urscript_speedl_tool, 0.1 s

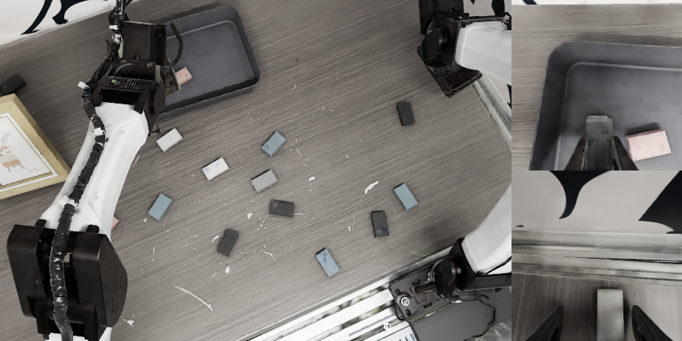R 388 738 391, 51 82 26, 46 0 -89, 60. L -206 712 357, -24 81 54, 92 1 39, 21. Camera 760, 0 97 24, 100 0 0

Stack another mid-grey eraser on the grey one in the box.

speedl(in_tool([0.000, 0.004, 0.002, 0.00, 0.00, 0.00]), a=5) # right
rq_move(84) # right
speedl(in_tool([-0.005, -0.004, 0.001, 0.00, 0.00, 0.00]), a=5) # left
rq_move(225) # left
